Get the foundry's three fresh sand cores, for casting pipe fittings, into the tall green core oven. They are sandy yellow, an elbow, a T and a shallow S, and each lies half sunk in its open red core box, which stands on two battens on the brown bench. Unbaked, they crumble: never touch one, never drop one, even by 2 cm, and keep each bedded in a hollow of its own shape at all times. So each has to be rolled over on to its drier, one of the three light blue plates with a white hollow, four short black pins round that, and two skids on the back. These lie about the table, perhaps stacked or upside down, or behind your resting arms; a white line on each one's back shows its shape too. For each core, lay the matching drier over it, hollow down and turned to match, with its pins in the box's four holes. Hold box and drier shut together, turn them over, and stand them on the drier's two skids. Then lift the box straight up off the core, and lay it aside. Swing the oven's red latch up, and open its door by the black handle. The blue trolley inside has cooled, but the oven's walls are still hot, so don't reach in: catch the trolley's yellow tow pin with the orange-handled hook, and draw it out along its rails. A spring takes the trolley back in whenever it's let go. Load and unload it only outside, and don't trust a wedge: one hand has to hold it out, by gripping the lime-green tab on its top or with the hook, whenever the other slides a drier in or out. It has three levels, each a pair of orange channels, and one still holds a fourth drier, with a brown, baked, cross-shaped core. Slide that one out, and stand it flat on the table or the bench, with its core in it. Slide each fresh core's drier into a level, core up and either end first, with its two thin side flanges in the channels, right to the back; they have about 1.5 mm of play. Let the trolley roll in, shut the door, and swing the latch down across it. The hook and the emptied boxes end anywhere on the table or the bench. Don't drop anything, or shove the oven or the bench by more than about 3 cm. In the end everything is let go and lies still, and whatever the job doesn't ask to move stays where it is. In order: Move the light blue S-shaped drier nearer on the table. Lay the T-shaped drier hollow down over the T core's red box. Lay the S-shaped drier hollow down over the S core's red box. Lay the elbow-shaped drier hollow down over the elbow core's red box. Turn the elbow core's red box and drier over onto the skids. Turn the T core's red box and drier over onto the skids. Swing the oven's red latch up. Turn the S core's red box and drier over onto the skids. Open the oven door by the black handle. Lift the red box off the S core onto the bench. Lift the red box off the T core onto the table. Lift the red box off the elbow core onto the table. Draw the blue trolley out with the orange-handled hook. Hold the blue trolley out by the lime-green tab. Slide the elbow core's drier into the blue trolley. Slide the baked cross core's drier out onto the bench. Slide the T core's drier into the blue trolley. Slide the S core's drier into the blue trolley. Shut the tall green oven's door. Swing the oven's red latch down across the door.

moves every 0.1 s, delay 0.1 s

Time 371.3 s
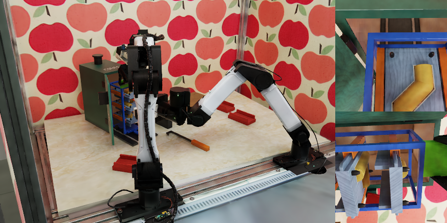C523 R478613537431498572502400500043 L458598549450570550571500571046

R511506492500501499500 L503500497
R510505493 L503500497
R510507494 L503500497
R509508494500501498500 L503500497
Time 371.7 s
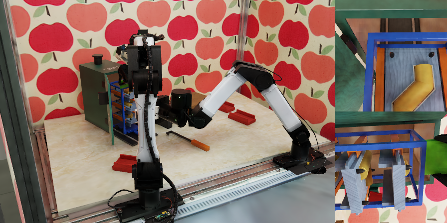C523 R479614535431498572503400500043 L458598549450570550571500571046

R509510493 L503500497
R509512493500500497500 L503500497
R509514493500500497500 L503500497
R509513494500501497500 L503500497
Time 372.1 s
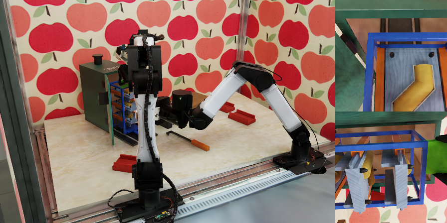C523 R480615535430498572503400500043 L458598549450570550571500571046

R508510495 L503500497
R507508495 L503500497
R507509496 L503500497
R507509496500501497500 L503500497
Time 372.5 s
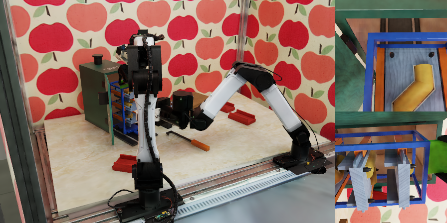C523 R480616534430498572502400500043 L458598549450570550571500571046

R506507497 L503500497
R504503498 L503500497
R502499500 L503500497
R502497501 L503500497
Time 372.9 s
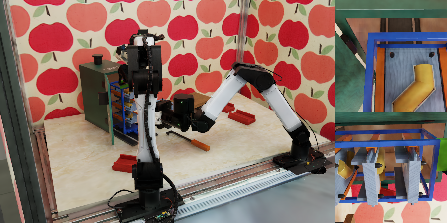C523 R481618533430500572500400500043 L458598549450570550571500571046

R501497501 L503500497
R501497500 L503500497
R500496500 L503500497
R500496500 L503500497
R500496500 L503500497
R500496500 L503500497
R500496500 L503500497
R500496500 L503500497
R500496500 L503500497
R500497500 L503500497
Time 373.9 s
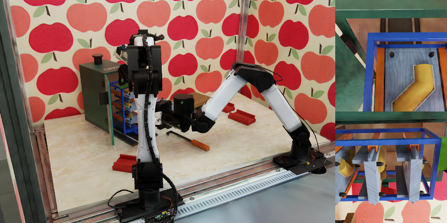C523 R482619533431500572499400500043 L458598549450570550571500571046

R500498500 L503500497
L503500497
L503500497
L503500497
R507496511500502500500 L497500502
R513493522500505501500 L491500508
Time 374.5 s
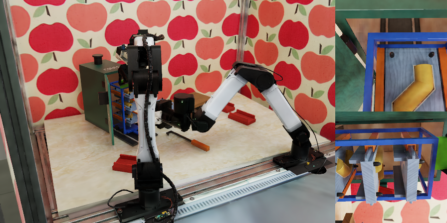C523 R482618533431500572500400500043 L458598549450570550571500571046

R520491533500508501507 L486499513
R524492541500510501507 L481499517
R522495537500509500500 L481499519
R522498536500509499507 L482499519
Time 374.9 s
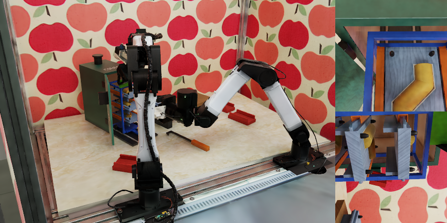C523 R487615542436500577500400500050 L456598551451572549571500571046

R522499535500509498507 L481499519
R524500538500509497500 L480499520
R519502531500508497500 L483499517
R519501531500507497506 L483499517
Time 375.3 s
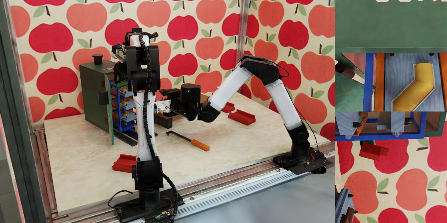C523 R494613553443500582500400500056 L453598554451572549571500571046

R519502532500507497506 L482499517
R522502537499507497500 L481499519
R524500541499508497506 L484499516
R524500541499508497506 L488499512
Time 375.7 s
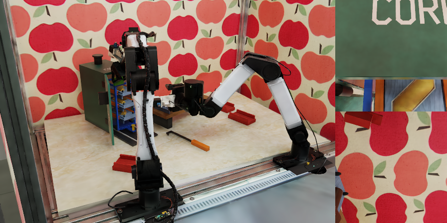C523 R501611563450500587500400500063 L450598557451572549571500571046

R523500539499508497500 L490499508
R515503527499505497500 L490499508
R514501527499505498507 L491499508
R514498529499505499507 L493499507
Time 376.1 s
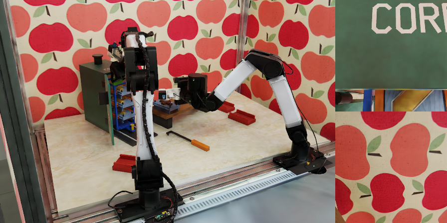C523 R509609575460500592500400500069 L449598558451572549571500571046

R517493535500506500500 L494499505
R514491531500505500500 L496499504
R513496532499506500506 L496499504
R511500533499506499506 L497499503
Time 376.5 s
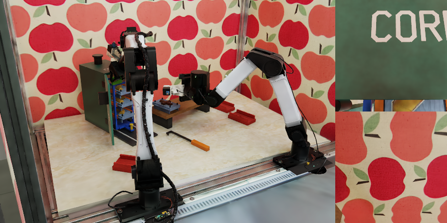C523 R516608585468501595499400500075 L448598559451572549571500571046

R513505538498507497500 L498499502
R510509532498505497500
R512510533498505497500
R512510534498505497500
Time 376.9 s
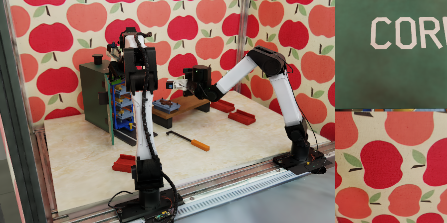C523 R522606595476500597499400500080 L447598560450571550571500570046

R506510527498504497500
R509507529499505498507
R511508528498506498507
R508512522498504498500
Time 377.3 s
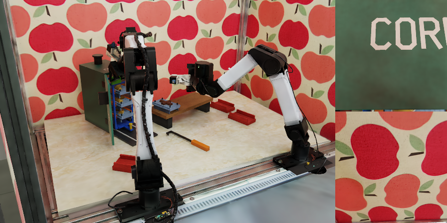C523 R527603603482499598500400499084 L447598560450571550571500570046

R509511523498505498500
R509510522498505498500
R507509521498505499500
R506510521498504499505
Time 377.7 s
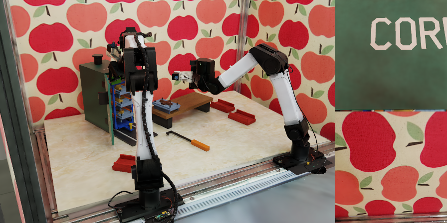C523 R532600608487498599501400498086 L447598560450571550571500570046

R505513519498504498505
R503516517498503497500
R502517516497503497500
R499518513497502497500
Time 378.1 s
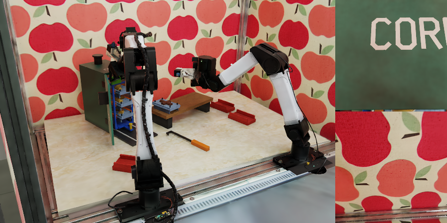C523 R535599612490497599502400498091 L447598560450571550571500570046

R499516513497502497500
R500516513498502498500
R501516515498503498500
R501516514498502498500
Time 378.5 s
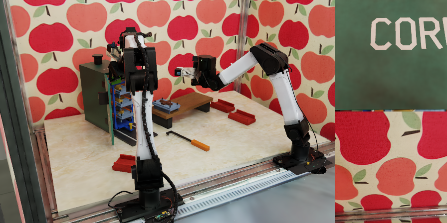C523 R536598614492498600502400498091 L447598560450571550571500570046

R499516512498502498500
R498516509498501498500
R497516508498501498500
R496517508498501498500
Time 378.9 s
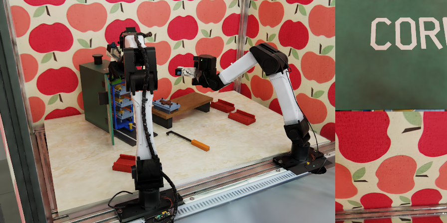C523 R536598615493497600502400498091 L447598560450571550571500570046

R497516508498501498500
R498515507498501498500
R500509504
R500502502
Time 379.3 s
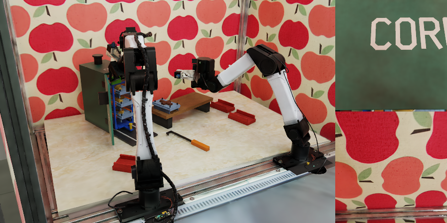C523 R536602617493499600500400499091 L447598560450571550571500570046

R499498500
hold
hold
hold
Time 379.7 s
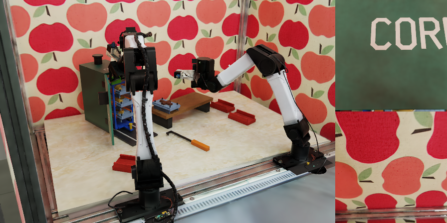C523 R536602617494499600500400499091 L447598560450571550571500570046

hold
L499503499498500502514
L499506498496499504506
L499499496498498504526
L499491494500497505518
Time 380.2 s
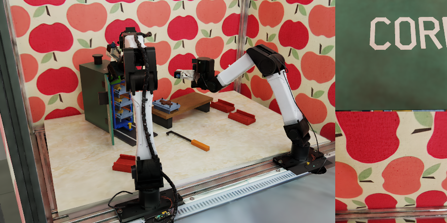C523 R536602617494499600500400499091 L447598560451571550571500570058

L502489491499497505513
L503488488498497505500
L508482481497497506500
L512475476497496506500
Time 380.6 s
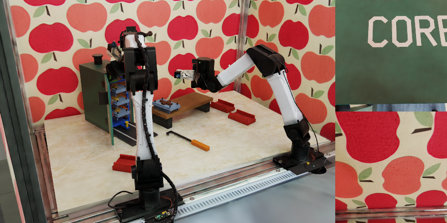C523 R536602617494499600500400499091 L448597560451571550572500570074

L516469472499498508500
L518466470500500509500
L512466471503503513500
L505472474505505516500
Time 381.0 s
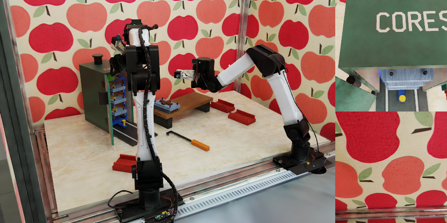C523 R536602617494499600500400499091 L454588553450569553573501568074

L498480474505508520500
L494481475505510523500
L494482477505513525500
L496481480505514526500
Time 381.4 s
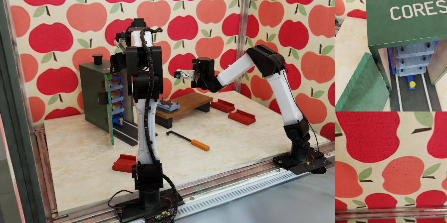C523 R536602617494499600500400499091 L455584542448560561580508560074

L493485483505515527505
L493489486504515527505
L493493488503516527505
L494493489503516527500
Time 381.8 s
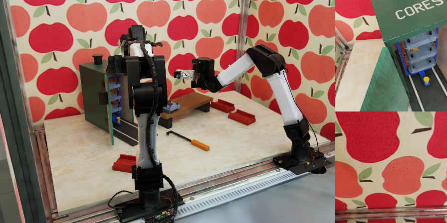C523 R536602617494499600500400499091 L454583533447546571585524547079

L495493489504516528500
L495492489504517528500
L495493489504517529500
L495493489503516529500
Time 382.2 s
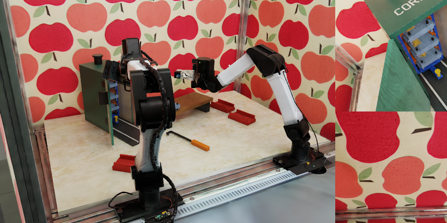C523 R536602617494499600500400499091 L451585526451534580584543534080

L496495490503517529500
L497495490504517529500
L498495490504518529505
L500495490504519529505
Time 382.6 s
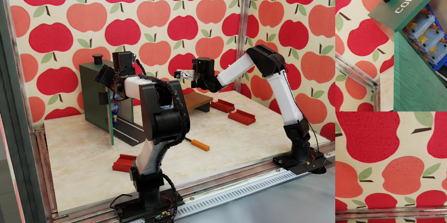C523 R536602617494499600500400499091 L448587519456522587575562522081

L501495491504519530500
L502497491504520530500
L503500492503520529500
L503501491502521529500
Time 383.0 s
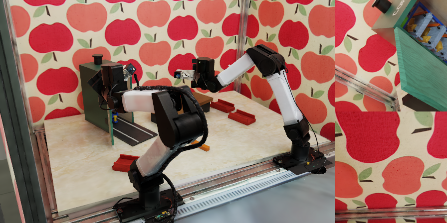C523 R536602617494499600500400499091 L444589513466511593561578513085

L504502492502521529500
L503506492502521529500
L503512494501522528505
L503515494501522528505
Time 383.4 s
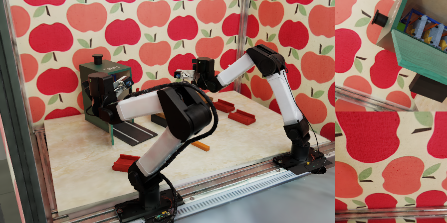C523 R536602617494499600500400499091 L442591509481503598542591506086

L502517496502521527500
L501518498502520526500
L498520500501518523500
L495519501501515522500
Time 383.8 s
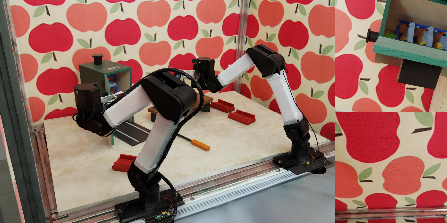C523 R536602617494499600500400499091 L439596507497499600524597501089

L494518502501512518500
L492514504501509515500
L493508505501506511500
L494505508501503507500
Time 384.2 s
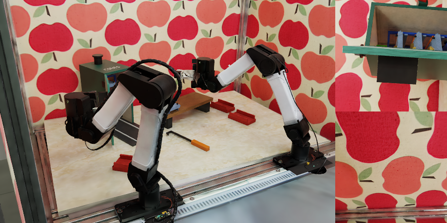C523 R536602617494499600500400499091 L438603507512500599507600500089

L495506510500501504500
L495507512
L495508511
L496507513499500499500
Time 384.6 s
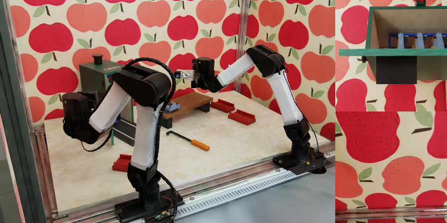C523 R536602617494499600500400499091 L437604508515499599500600501089

L496507513
L496506515
L495506513
L494506510499498497500
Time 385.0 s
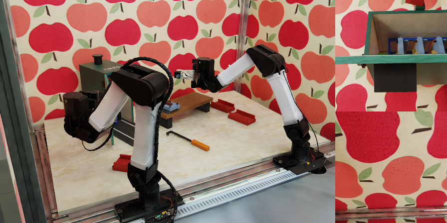C523 R536602617494499600500400499091 L438604510517499599499600501089

L493506508499497497500
L493506507499497497500
L493506507499498497500
L494506507499498497500
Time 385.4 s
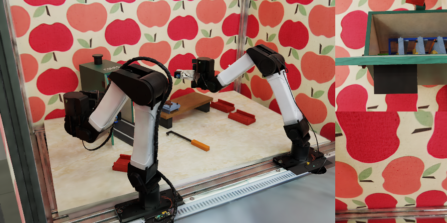C523 R536602617494499600500400499091 L438604511517499599499600501089

L495505506499498497500
L497502503
L498500501
hold
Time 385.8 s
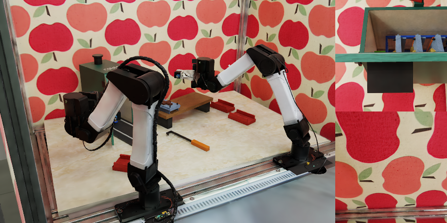C523 R536602617494499600500400499091 L437605512515500599500600500089

hold
hold
hold
L500501507499499499500
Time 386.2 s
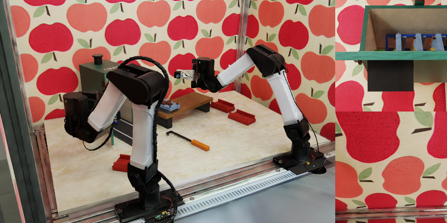C523 R536602617494499600500400499091 L437605512515500599501600500089

L500502514
L501502521
L500503524499498499500
L499502517499497500500
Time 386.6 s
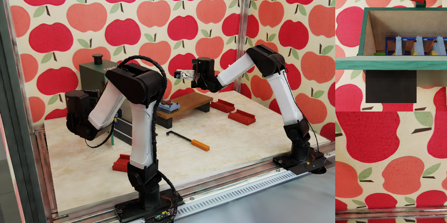C523 R536602617494499600500400499091 L438605517516500599502600500089

L499501515500497500500
L498501513
L499501514
L500499512
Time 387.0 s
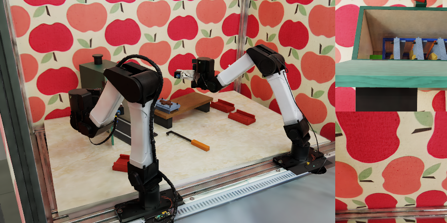C523 R536602617494499600500400499091 L438606522514501599503600499089

L500497510
L501497509501500502500
L501498509
L502498509
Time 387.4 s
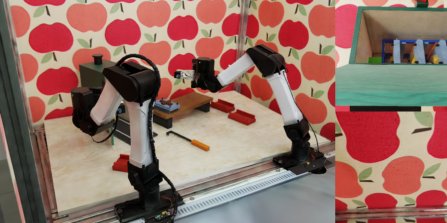C523 R536602617494499600500400499091 L439606526514501599503600499089

L502498507
L501498504
hold
hold
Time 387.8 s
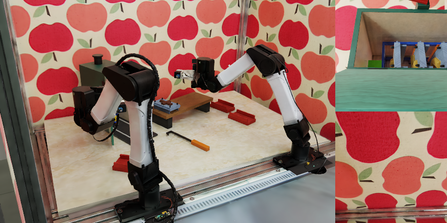C523 R536602617494499600500400499091 L439606528515501599503600499089

hold
hold
L500499500500501502495
L500499500500501501495
L501500500500501501494
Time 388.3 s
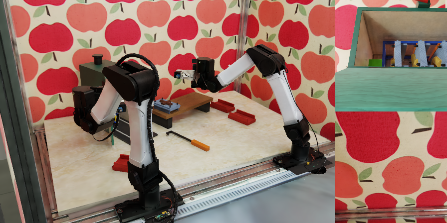C523 R536602617494499600500400499091 L439606528514500599502600499086

L501502500500501500494
L501502499500501500494
L501501499500501500494
L501500499500500500494
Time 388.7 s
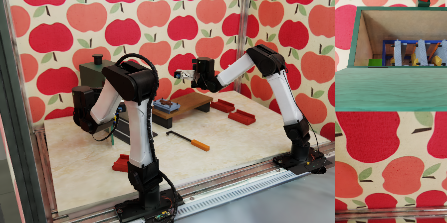C523 R536602617494499600500400499091 L439606528514501599502600499078

L502499499500500500494
L501500499500500500494
L501500499500500500494
L501499499500500500494
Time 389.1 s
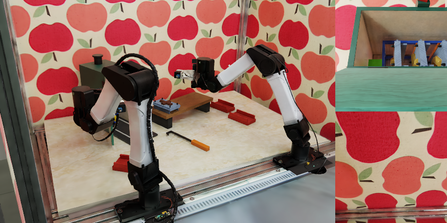C523 R536602617494499600500400499091 L439606528514501599502600499069

L501500499500500500494
L501500499500500500494
L501500500500500500494
L501500500500500500494
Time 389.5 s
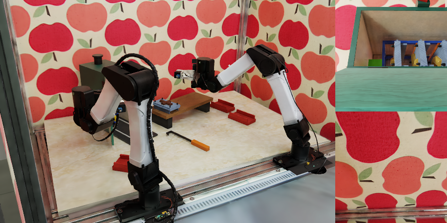C523 R536602617494499600500400499091 L439606528514501599502600499061

L501500499500500500494
L501500499500500500494
L501500499500500500494
L501500500500500500494
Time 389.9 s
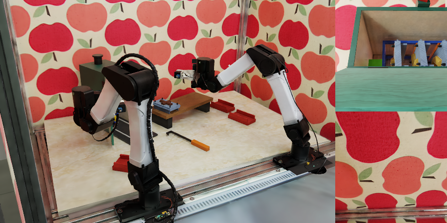C523 R536602617494499600500400499091 L439606528514501599501600499052

L501501500500500500494
L500501500500500500494
L500501500500500500495
L500501500500500500495
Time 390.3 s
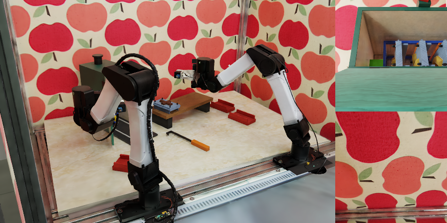C523 R536602617494499600500400499091 L439606528514500599501600499050

L499501500500499500507
L497501500500498500500
L506502500500494499500
L514502500499489499500
L524503504499485499500
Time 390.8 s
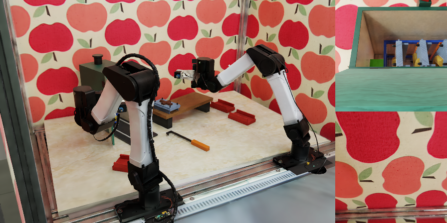C523 R536602617494499600500400499091 L440606528511500599501600500050

L528504508499483498500
L532503514499484498500
L533503519499484498500
L527499527500485499500
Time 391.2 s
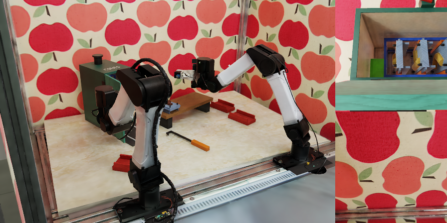C523 R536602617494499600500400499091 L448606530496500600500600500050

L521495532502484499500
L510494525502487499500
L508494530502487499500
L508495535501486499500
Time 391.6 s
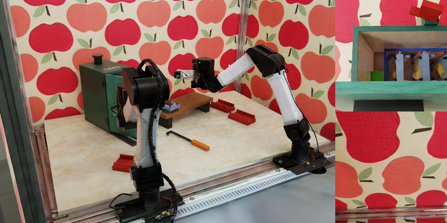C523 R536602617494499600500400499091 L460606538483500599500600500050

L508498544500485499500
L503502546498483498500
L497502531499487499500
L493502531498486499500
